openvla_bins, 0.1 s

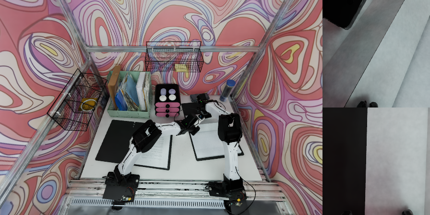R 363 54 1064, 40 28 88, 13 93 -35, 43. L 257 141 960, 63 10 77, 54 65 -53, 2. Camera 891, -2 -63 -77

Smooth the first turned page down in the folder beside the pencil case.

128 128 128 128 128 128 117 127 130 130 128 128 129 4
